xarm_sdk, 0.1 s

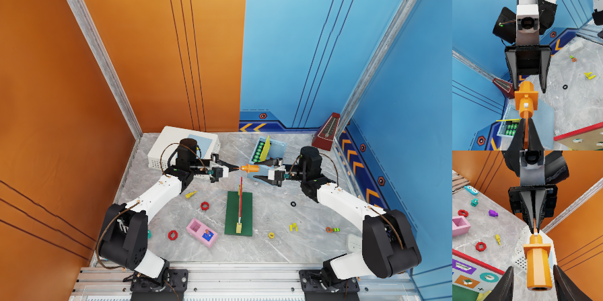R 312 -50 264, 15 98 -11, 74 -4 67, 45. L 313 32 276, 5 -99 -14, -72 6 -69, 5. Camera -127 61 900, 64 0 -77, 0 -100 0
right.set_servo_cartesian([311.5, -50.1, 264.0, 99.3, -47.2, 164.7])
right.set_gripper_position(410)
left.set_servo_cartesian([312.9, 32.3, 276.0, -101.2, -45.1, -168.9])
left.set_gripper_position(42)

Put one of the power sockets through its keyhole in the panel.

right.set_servo_cartesian([316.6, -42.7, 266.6, 98.0, -45.8, 164.7])
right.set_gripper_position(420)
left.set_gripper_position(0)
